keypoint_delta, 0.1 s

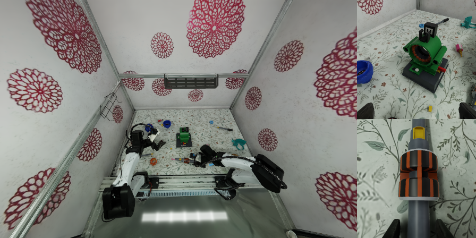R 123 854 278, -64 76 8, 13 0 99, 38. L -131 691 397, 76 37 54, 58 0 -82, 93. Camera 878, 0 76 65, 100 0 0

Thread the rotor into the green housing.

R499499501500500506499499497 L500500500500500500500500500
